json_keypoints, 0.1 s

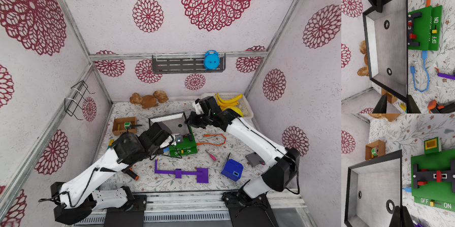R 332 -24 264, 40 60 -70, 9 -78 -62, 2. L 208 119 318, 66 -19 -73, -75 -12 -65, 26. Camera -121 67 881, 64 -1 -77, -3 -100 -2
{"right": {"points": [283.9, -96.1, 347.5, 330.9, -15.8, 270.9, 332.8, -33.1, 257.2]}, "left": {"points": [129.3, 141.3, 405.7, 190.9, 115.8, 303.3, 225.4, 121.4, 333.0]}}

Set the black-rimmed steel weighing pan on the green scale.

{"right": {"points": [283.9, -96.8, 348.9, 331.7, -16.9, 272.5, 333.4, -32.4, 260.0]}, "left": {"points": [123.6, 157.3, 406.1, 184.2, 133.9, 302.7, 219.0, 138.6, 332.2]}}
